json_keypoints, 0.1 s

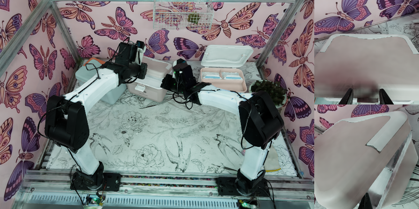R 434 30 167, 68 52 -51, 15 -78 -60, 0. L 461 136 224, 73 -25 -64, -34 -94 -2, 32. Camera -161 37 842, 56 3 -83, 4 -100 -1
{"right": {"points": [352.6, -32.9, 228.4, 432.8, 37.6, 172.7, 435.7, 21.9, 160.7]}, "left": {"points": [373.6, 166.4, 300.5, 451.8, 111.7, 223.3, 469.5, 160.5, 224.1]}}

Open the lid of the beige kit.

{"right": {"points": [353.5, -32.1, 230.8, 434.6, 38.7, 177.0, 437.7, 23.1, 164.8]}, "left": {"points": [372.8, 166.8, 298.1, 449.3, 110.0, 220.7, 467.9, 158.9, 220.8]}}
